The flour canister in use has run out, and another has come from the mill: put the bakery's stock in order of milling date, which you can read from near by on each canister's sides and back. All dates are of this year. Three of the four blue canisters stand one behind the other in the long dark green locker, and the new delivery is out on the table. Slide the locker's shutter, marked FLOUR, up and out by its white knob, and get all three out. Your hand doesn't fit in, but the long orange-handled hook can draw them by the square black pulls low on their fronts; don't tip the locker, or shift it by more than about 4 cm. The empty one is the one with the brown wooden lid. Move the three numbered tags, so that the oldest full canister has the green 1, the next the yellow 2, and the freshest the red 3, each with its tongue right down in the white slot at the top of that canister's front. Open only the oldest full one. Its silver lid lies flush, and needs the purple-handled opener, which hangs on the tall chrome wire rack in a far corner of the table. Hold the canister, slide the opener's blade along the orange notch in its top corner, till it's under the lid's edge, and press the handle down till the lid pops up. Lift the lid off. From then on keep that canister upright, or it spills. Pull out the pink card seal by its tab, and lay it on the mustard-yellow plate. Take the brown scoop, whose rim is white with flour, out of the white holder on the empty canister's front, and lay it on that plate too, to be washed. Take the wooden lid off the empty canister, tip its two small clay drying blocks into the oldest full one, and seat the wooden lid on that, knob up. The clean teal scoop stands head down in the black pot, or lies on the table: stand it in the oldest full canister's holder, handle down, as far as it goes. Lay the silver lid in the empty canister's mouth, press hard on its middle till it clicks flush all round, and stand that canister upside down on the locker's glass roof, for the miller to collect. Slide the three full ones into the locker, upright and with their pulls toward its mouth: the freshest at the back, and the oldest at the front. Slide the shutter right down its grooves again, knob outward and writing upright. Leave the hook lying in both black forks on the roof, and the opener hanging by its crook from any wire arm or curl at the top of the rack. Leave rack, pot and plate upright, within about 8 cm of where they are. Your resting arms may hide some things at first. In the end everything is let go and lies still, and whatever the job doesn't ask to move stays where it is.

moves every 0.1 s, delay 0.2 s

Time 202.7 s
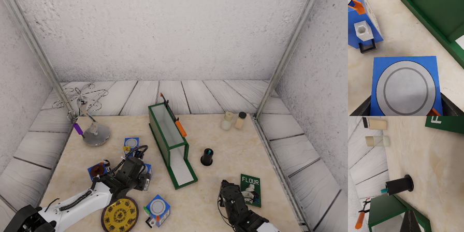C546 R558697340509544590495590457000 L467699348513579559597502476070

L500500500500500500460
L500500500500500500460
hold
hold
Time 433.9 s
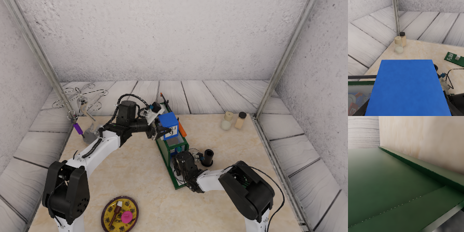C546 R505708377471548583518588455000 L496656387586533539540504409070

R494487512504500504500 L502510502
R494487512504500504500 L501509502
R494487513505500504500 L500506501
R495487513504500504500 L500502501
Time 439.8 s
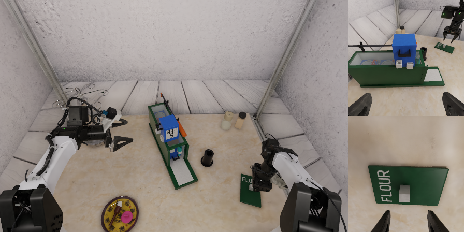C546 R593700339505600503473504404049 L458649371586534538540502408094

R502522511503501500500
R502521512504501500500
R502518512504501500500
R502517512505501500500
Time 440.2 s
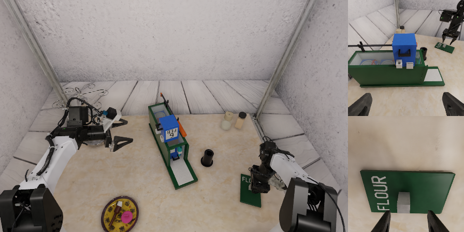C546 R593707340505600502473503404049 L458649371586534538540502408094

R500514507503500500500
R499511503501500501500
R499507503
R500504504
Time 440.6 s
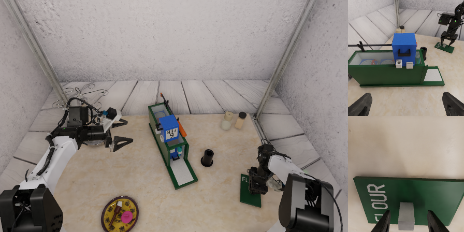C546 R593711340505600502473503404049 L458649371586534538540502408094

R499502504
R499502504
R499502504
R499502504
R499501503
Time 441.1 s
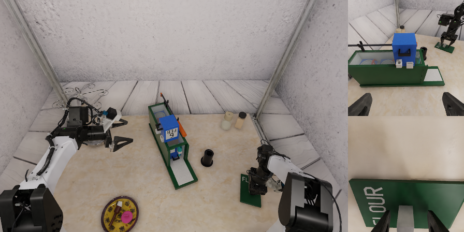C546 R593712340505600502473503404049 L458649371586534538540502408094

R499501502
hold
R499500501500500501460
R499500500500500500460
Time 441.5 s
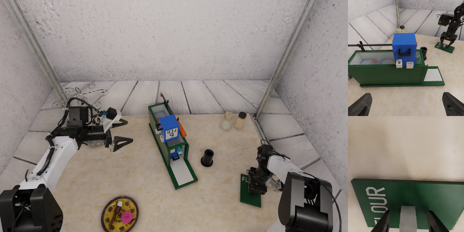C546 R593712341504600503473504404049 L458649371586534538540502408094

R500500500500500500468
R500499500500500500483
R500499500500500500483
R500499500500500500483
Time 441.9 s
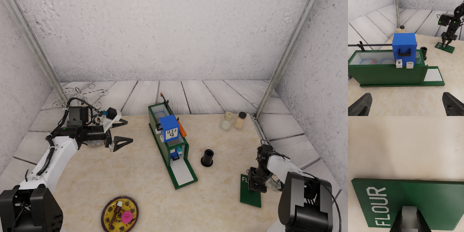C546 R593712341504600503473504404018 L458649371586534538540502408094

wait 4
R499491498499500500490
R498482495498500500490
R491464493501499501490
R484447493504498502490
R464433508522495502490
R447429522537493502490
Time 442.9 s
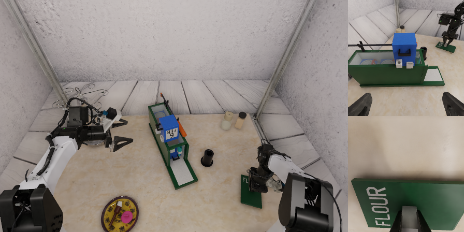C546 R591706339503600502473503404018 L458649371586534538540502408094

R433429527547492502490
R431432530550493503490
R433433531551494503490
R438431533552495503490
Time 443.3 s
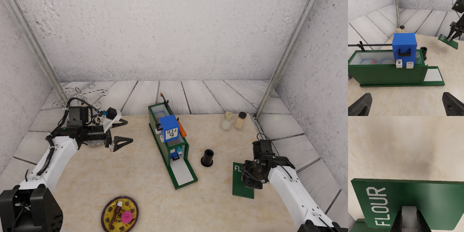C546 R572685341497591541486540410018 L458649371586534538540502408094

R441425533555497502490
R442416534558498503490
R441408533560498505490
R442400530562498507490
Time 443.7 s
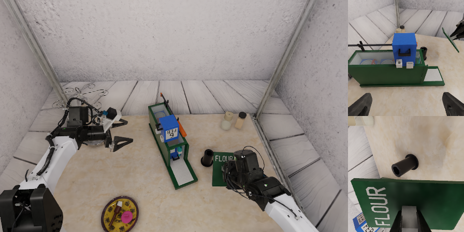C546 R548671344485564576496576435018 L458649371586534538540502408094

R443394525563497508490
R444388519564496508490
R452410521552495508490
R461431523540495507490
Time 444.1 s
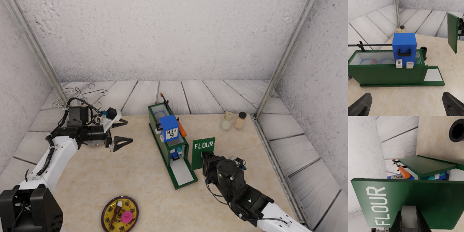C546 R526654349471520594498598478018 L458649371586534538540502408094

R472459528525496506490
R477477530514496505490
R484478527511497506490
R490476524510499506490
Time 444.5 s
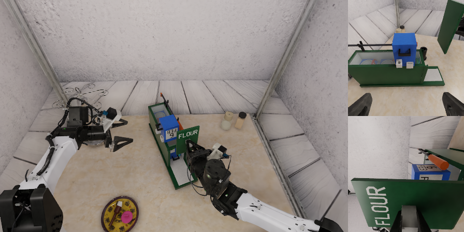C546 R514651358466502594500600497018 L458649371586534538540502408094

R493473517512499507490
R494473514513499508490
R495480512510499505490
R496488510506499503490
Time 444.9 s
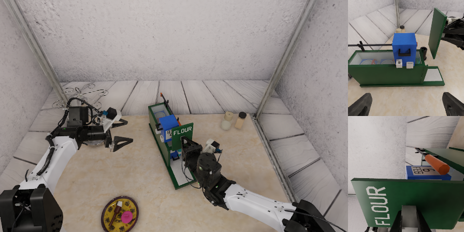C546 R511655365466502594500600497018 L458649371586534538540502408094

R497484506506499503490
R498478504507499504490
R498474503508500504490
R499474503508500505490
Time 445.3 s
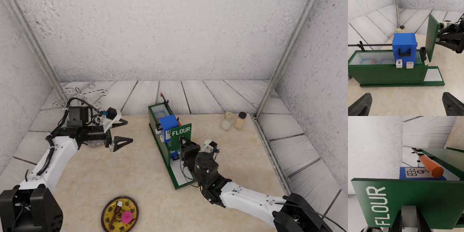C546 R511659366466504594501600496018 L458649371586534538540502408094

R499474503508500505490
R499474503508500505490
R499475503508500504490
R499481502506500503490
R500489501504500502490
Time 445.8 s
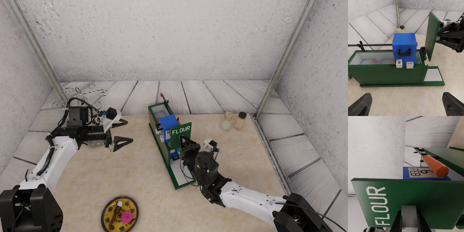C546 R510655367466500594498600499018 L458649371586534538540502408094

R500496500
hold
R500502499
R500503499
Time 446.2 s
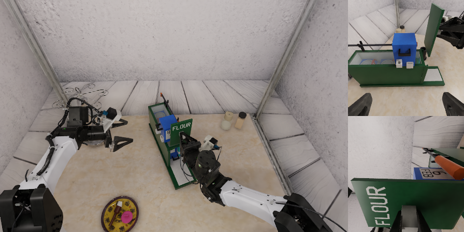C546 R510651367466495594496600504018 L458649371586534538540502408094

R500503499
R500503500
R500503499
R500503499
R500503500
R500503500
R500503500
R500503500
R500503500
R500503500
R500503500
R500503500
R499504499
R499506499500499500490
R498508499
R498510498501498501490
R498508498503498502490
R498504498504498503490
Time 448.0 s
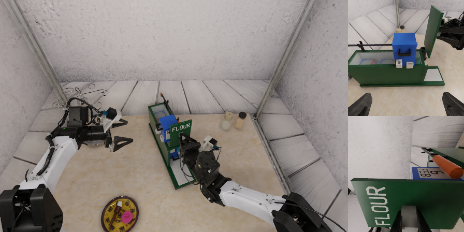C546 R510654367465497594497600502018 L458649371586534538540502408094

R499504499503498502490
R500505499502499501490
R500502499
R500500500
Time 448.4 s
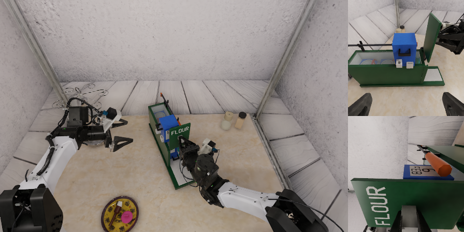C546 R509658367463497593497600502018 L458649371586534538540502408094

R501497500
R501496500
R501496500
R501496500
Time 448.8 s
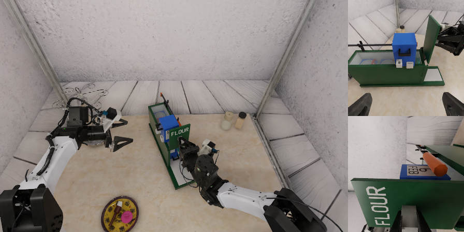C546 R509659367463497593497600502018 L458649371586534538540502408094

R501497500
hold
hold
hold
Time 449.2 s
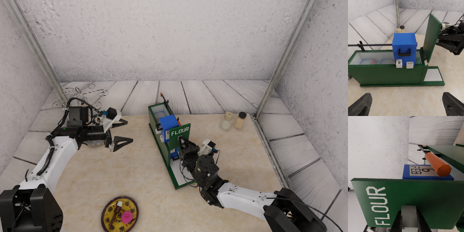C546 R509658367463495593496600504018 L458649371586534538540502408094

hold
R500502500
R499503501500500501490
R499504501
R499505501
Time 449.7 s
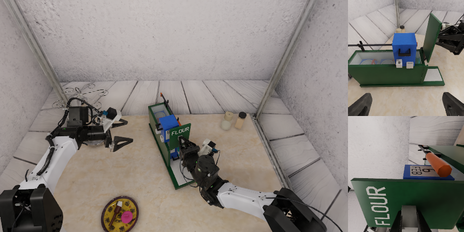C546 R509658367463495593496600504018 L458649371586534538540502408094

R500505501
R500504501
R500503501
R500503500501500502490
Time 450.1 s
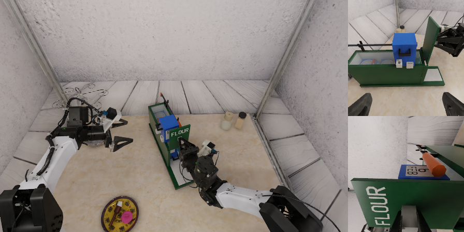C546 R509661367463495593496600504018 L458649371586534538540502408094

R500505500
R499508501499500501490
R499507501
R500505500
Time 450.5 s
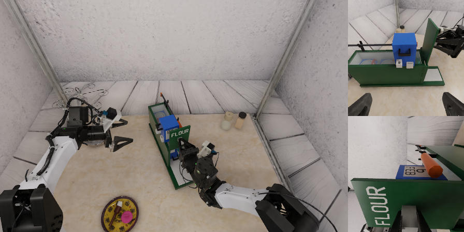C546 R509662368464494593495600505018 L458649371586534538540502408094

R500504500
R500503500
R500503500
R500503500
R500503500
R500503500
R500503500
R500503500
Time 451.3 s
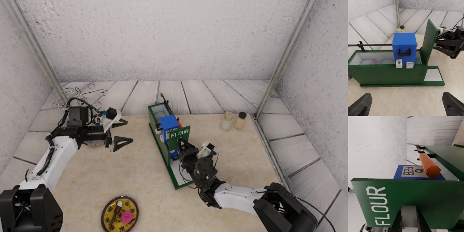C546 R509663368464494593495600504018 L458649371586534538540502408094

R499503500
R499503500
R499503500
R499502500
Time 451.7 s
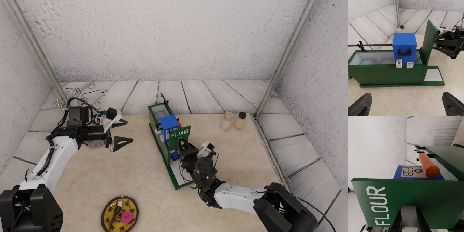C546 R509663368464494593494600504018 L458649371586534538540502408094

R499502500
R499502500
R499502500
R499502500
R500502500
R500502500
R500502500
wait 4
R500503500500500499514
R500504500
R500505500
R500499499502500501491
R500496499504500502491
R501497499505501503495
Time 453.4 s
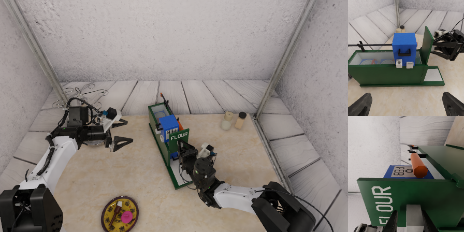C546 R509668368464500593498600499027 L458649371586534538540502408094

R501500500506501503500
R502500500507501504500
R502500500509501506500
R501499500511501508500
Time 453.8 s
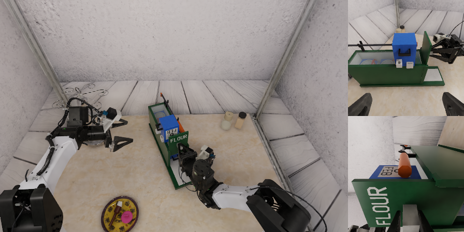C546 R509674368464504593501600496022 L458649371586534538540502408094

R501502500510501507500
R501503501509501507500
R501504500506501506500
R501508501503501505500
